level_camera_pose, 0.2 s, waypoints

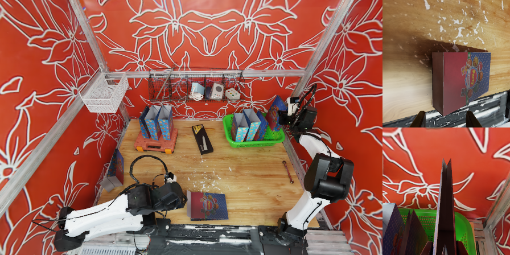R 493 617 671, -5 29 96, 100 -2 6, 24. L -62 749 244, 46 83 31, 87 -49 1, 38. Camera 881, -2 74 67, 100 2 0
R623654418495529596600498506024 L485687311546583531587451501038

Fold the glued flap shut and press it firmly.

R624654419496528596600499505020 L484687311545583532588452501038
